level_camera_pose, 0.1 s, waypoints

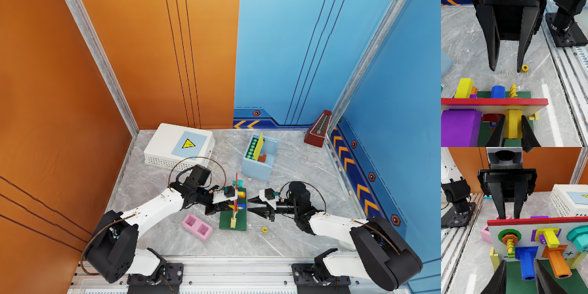R 116 754 335, -97 20 12, 12 -2 99, 33. L 32 756 331, 81 58 -6, -7 0 -100, 18. Camera 900, 0 77 64, 100 0 0
R529689334403520512512498599033 L508689333581558494493500400018

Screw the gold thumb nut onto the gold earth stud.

R531693330407537503503498600034 L508689333582557495493501400000
